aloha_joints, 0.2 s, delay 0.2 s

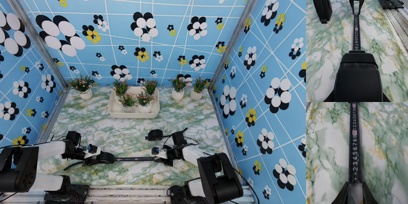R joints 16 80 23 -17 -45 -69, 172 -134 21, 0 74 -68, 100 1 1, 22. L joints 2 82 23 -31 60 91, 161 162 42, 1 -87 -50, -100 -2 0, 43. Camera -101 -96 873, 62 -1 -78, 2 -100 3
[0.031, 1.428, 0.393, -0.540, 1.044, 1.584, 0.46, 0.273, 1.388, 0.395, -0.299, -0.791, -1.211, 0.23]

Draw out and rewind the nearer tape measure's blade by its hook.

[0.032, 1.430, 0.394, -0.543, 1.038, 1.579, 0.00, 0.451, 1.411, 0.393, -0.125, -0.733, -0.976, 0.00]
